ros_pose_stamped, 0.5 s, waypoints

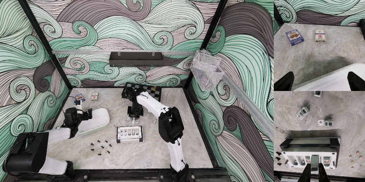R 315 -52 126, -7 13 -99, -3 -99 -13, 14. L 392 309 114, 90 1 -43, 4 -100 5, 91. Camera -123 -65 854, 69 -1 -72, 0 -100 1
right_pose: {position: {x: 0.3153, y: -0.0522, z: 0.1259}, orientation: {x: -0.997, y: 0.014, z: 0.036, w: 0.066}}
right_gripper: {position: 0.0137}
left_pose: {position: {x: 0.3925, y: 0.3087, z: 0.1138}, orientation: {x: 0.846, y: 0.030, z: 0.532, w: 0.011}}
left_gripper: {position: 0.0908}

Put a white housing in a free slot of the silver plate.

right_pose: {position: {x: 0.2659, y: 0.0064, z: 0.1275}, orientation: {x: -0.993, y: 0.000, z: 0.040, w: 0.112}}
right_gripper: {position: 0.0000}
